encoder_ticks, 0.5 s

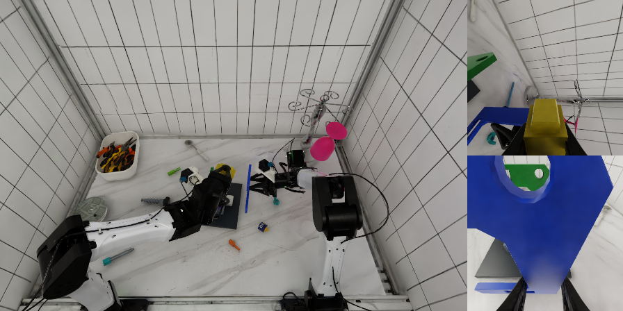R joints 2 117 71 -17 -68 -61, 406 -131 104, 13 93 -34, 99 -14 0, 37. L joints -56 94 62 14 -38 -91, 351 -33 249, 93 -28 -24, 18 -24 95, 30. Camera -126 -65 893, 65 0 -76, 0 -100 -1
2070,3378,2851,1856,1275,1358,37,1407,3118,2751,2208,1610,1013,30

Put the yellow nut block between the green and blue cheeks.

2070,3378,2851,1856,1275,1358,0,1377,3258,2624,2642,1478,1017,0
